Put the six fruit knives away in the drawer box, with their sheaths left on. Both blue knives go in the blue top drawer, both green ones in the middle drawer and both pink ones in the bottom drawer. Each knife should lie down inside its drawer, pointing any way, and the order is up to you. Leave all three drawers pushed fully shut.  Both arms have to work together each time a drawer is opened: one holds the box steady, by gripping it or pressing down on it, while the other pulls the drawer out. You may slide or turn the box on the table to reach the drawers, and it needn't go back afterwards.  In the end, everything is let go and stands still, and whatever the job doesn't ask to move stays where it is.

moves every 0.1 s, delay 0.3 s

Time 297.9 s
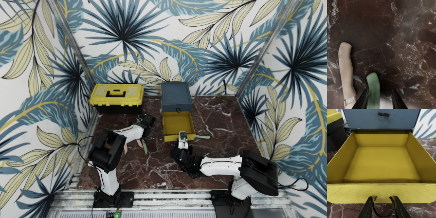C552 R527699345495536593600500505029 L467723369484588545594499534034

L498510496496501500500
L499504497
L499503497
L499503496
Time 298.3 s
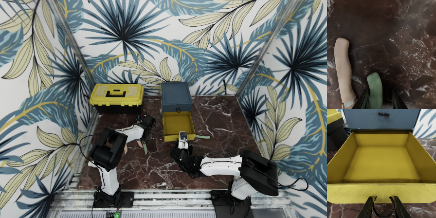C552 R527699345495536593600500505029 L467726368484589542594501533034

L499503496
L497502496498500501490
L495500496498500501490
L494500496498500501486
L495499496499500501490
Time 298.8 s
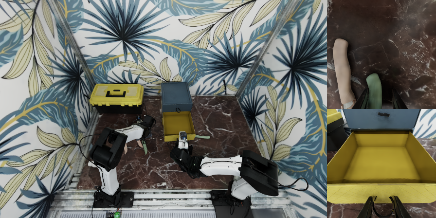C552 R527699345495536593600500505029 L467726368485589543595500532029

L496499496499499501487
L497499495499499501490
L497498495499499501484
L497497495499499501484
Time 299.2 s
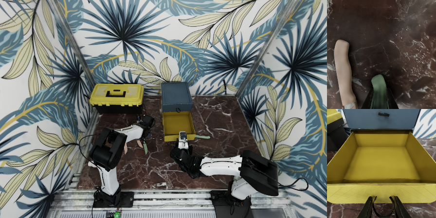C552 R527699345495536593600500505029 L466726369485589542595500532017

L498491496499499501484
L498484497
L498472498
L500461501
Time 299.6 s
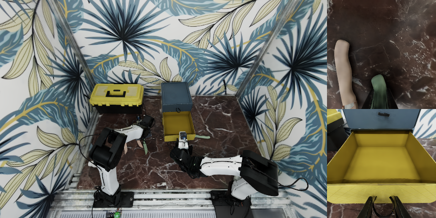C552 R527699345495536593600500505029 L466726368485589542595500532017

L511443505503506499490
L522429508506512497490
L536420505506522497490
L546418500505530498490
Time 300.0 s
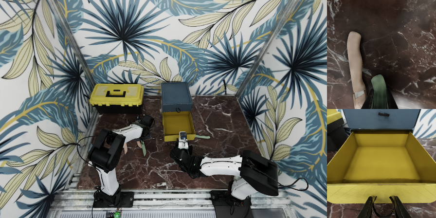C552 R527699345495536593600500505029 L465722365483591537595505532017

L560422496504538499490
L567425494503542500490
L574433494504545500490
L580440495504546499490
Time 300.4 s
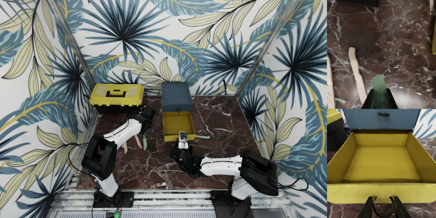C552 R527699345495536593600500505029 L476700367496590544600501508017

L585457498504546499490
L589471501504545500490
L588482504505542498490
L588486508506538496490
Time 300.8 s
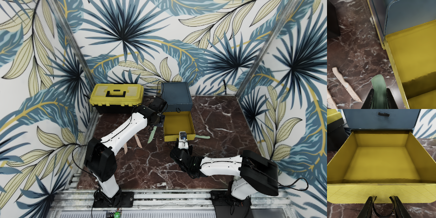C552 R527699345495536593600500505029 L500680367518587545593499464017

L578491509507531494490
L570494510507525493490
L546493504506517494490
L529487502505510494490
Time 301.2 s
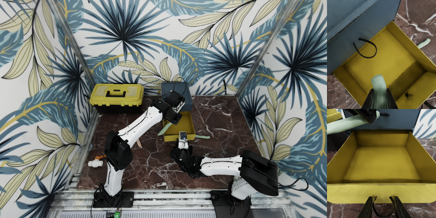C552 R527699345495536593600500505029 L526679370534586537574500433017

L517482500505506494490
L515480502505504494490
L514480502505503494490
L514480503505502494490
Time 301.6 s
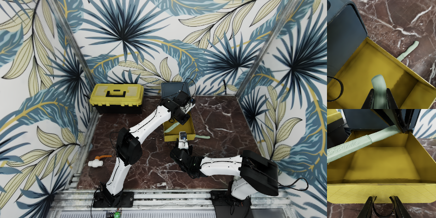C552 R527699345495536593600500505029 L534683371539586532565499424017

L512484502505502495490
L510490501503501496490
L506494501502501498490
L503496501
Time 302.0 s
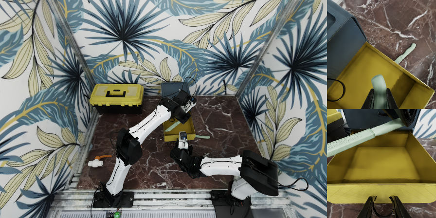C552 R527699345495536593600500505029 L536679371542584534564499423017

L501497502
hold
hold
hold
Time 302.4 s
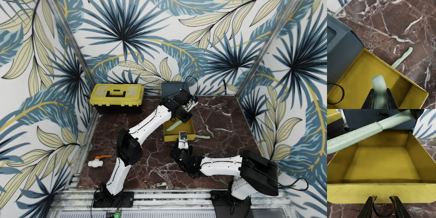C552 R527699345495536593600500505029 L537677371544582535563499422017

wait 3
L499502500
L499502500
L499502500
L499502500
L499502500
L499502500
L499502500
hold
R500500500500500500517 L500508503500498500490
R500500499500500500517 L500515506501496499490
R501499499500500501526 L500527506501497499490
R502498500500501501515 L499534504501497499490
R502496495501502502508 L500529504502497497490
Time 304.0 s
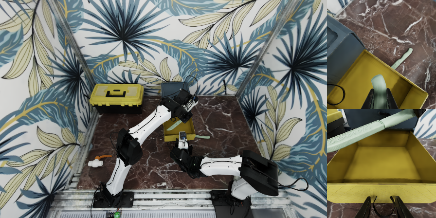C552 R526699345494537593600499507045 L538679372545582535563499422017

R501494491 L501522505504497496490
R502491482 L502509507505497494490
R506487475501503501500 L503501507506497494490
R516488478496498499484 L503492507505498494490
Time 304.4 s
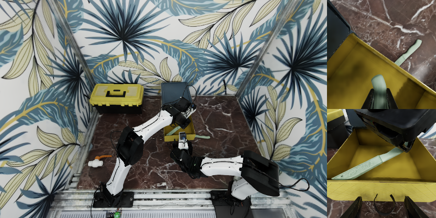C552 R526699343493537592600498508059 L537697370541586532563499423017

R525491485490492496484 L501488506505498495490
R536499496484484492489 L500486504504498495490
R539508501479476488500 L500487503503498496490
R540517506476470484500 L500487503503498496514
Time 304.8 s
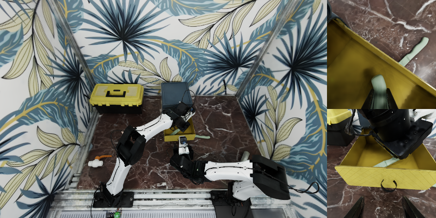C552 R527694336487540591599500514044 L537702371542584534563499423017

R535523505475465482500 L499487503502498497511
R532527506475460482500 L499479503502498497509
R528527507475456485500 L498472501501498497500
R524518513478454490500 L498458501501498497500
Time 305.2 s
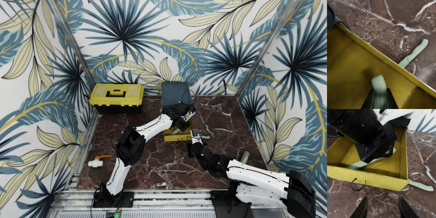C552 R545693341478557579596496529042 L538701372543583535563500423027

R521514516480453495500 L498446500501498498500
R520513517483452496500 L497439499
R521513517486452497500 L495440496
R520511516490451498500 L488457483500495499484
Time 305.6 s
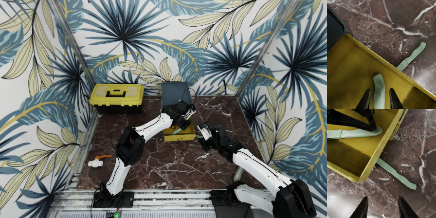C552 R562702349470580553582493557042 L539694373544582537564500423027

R522511514492451498500 L483475470500491498484
R519510508495454498500 L477496454502487497487
R517509504496458499500 L481488451509484491494
R507505495497471501500 L482483454517481485500
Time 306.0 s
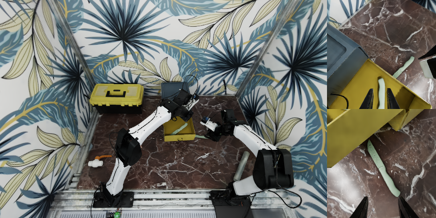C552 R573706359459588526551498586042 L537678372546579541566500425012

R500503490496482503500 L483480461522477481500
R496501487496491504500 L480491469526475478500
R496500492496495504500 L478500474528475477500
R497500495496498504500 L475509483528475477500
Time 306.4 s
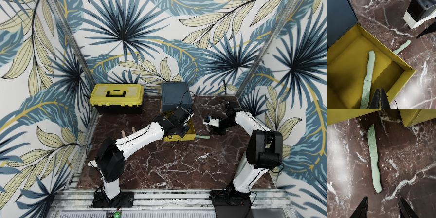C552 R578708362458590513522496598042 L529682350543574551574504433003

R497500496496500504500 L475509491528475477500
R498501497496500503500 L478504502527478477500
R498501498497501502500 L480501507524480478500
L489491511518485481500
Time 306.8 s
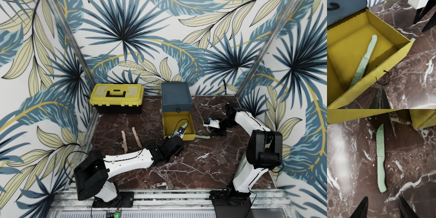C552 R577708361456589510517498599042 L521694338540556573585509447003

L495485509512490486500
L500480507508494489500
L499485504505496493500
L498493501503497497500
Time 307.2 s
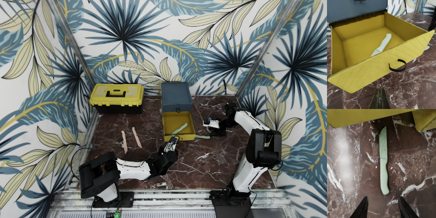C552 R577708360454588507516500599042 L516698339535537586592505460003

L498497500
L498499499
L498501499
L498503499
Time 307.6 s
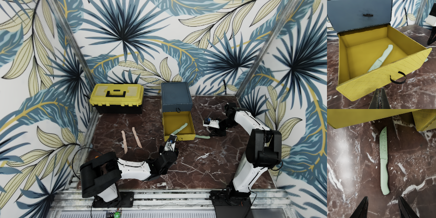C552 R577708360454588507517501599042 L517693340535531589593501463003

L499503499
hold
hold
hold
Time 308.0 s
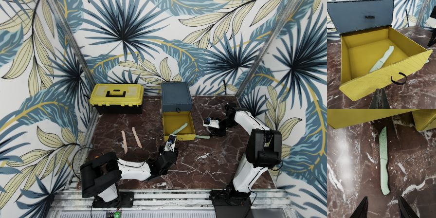C552 R577708360454588507517501599042 L516693340534530589593502464003

R499510502501498500500
R497519503501497500500
R493530504500496500500
R490538502500495500500
R487538500500495500500
R483533500501496500500
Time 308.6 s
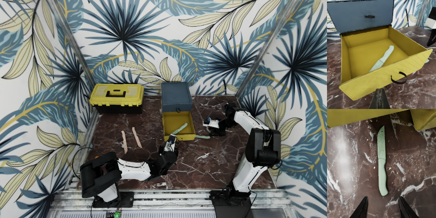C552 R577711362454588508517500599042 L516693340534530589593502464003

R484525501502497500500
R488521501
R493517499
R496516497
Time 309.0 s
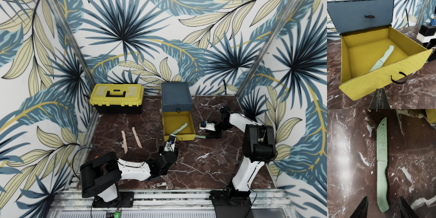C552 R573721362454588506514501599042 L516693340534530589593502464003

R496515496
R497514495
R497514494498499500491
R498513493498499500491
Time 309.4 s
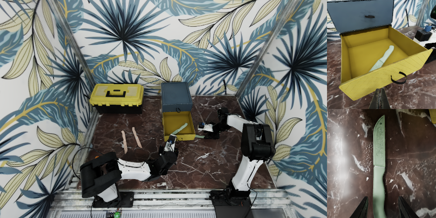C552 R572724364454588508514499599042 L516693340534530589593502464003

R498511493498499500495
R498509492
R498507492
R498507492
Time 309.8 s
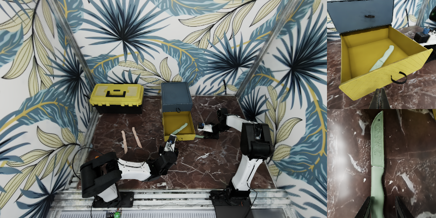C552 R572726364454588508514499599033 L516694340534530589593502464003

R498507492
R498507492
R498506494
R498505495
R499505495
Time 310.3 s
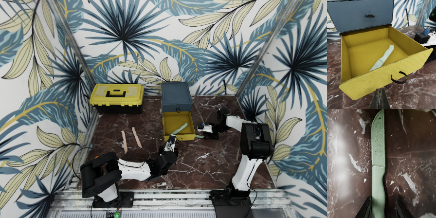C552 R572727363453588507514499599033 L516694340534530589593502464003

R499505495
R500505495
R500505495
R501505495
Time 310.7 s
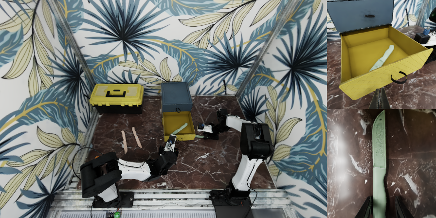C552 R572727363453588508514499599033 L516694340534530589593502464003

R501505495
R501502496498499498491
R502500498498499498491
R502499499499499498486
R503499501500499498490
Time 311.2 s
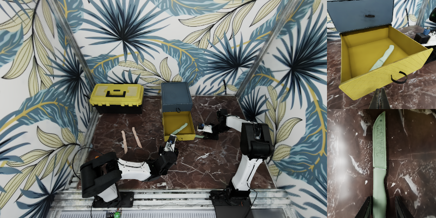C552 R572727363452587507514500599029 L516694340534531589593502464003

R502499502501499498487
R503498502501499498491
R503497502501499498484
R503496503501499498484
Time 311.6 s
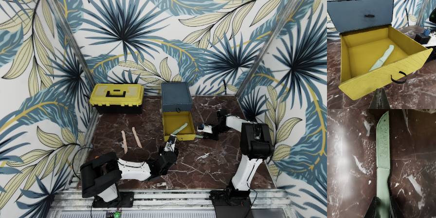C552 R572727362452588506514501599017 L516694340534531589593502464003

R503490502501499498484
R503484502
R503472503
R502461504
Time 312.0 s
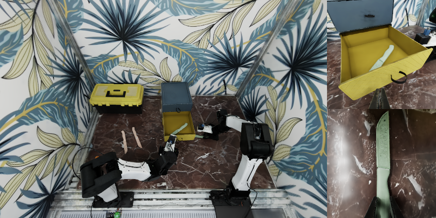C552 R572727362452588506513501599017 L516694340534531589593502464003

R515455503500511496490
R528452501497522493490
R538450496494533493490
R544449494493540494490
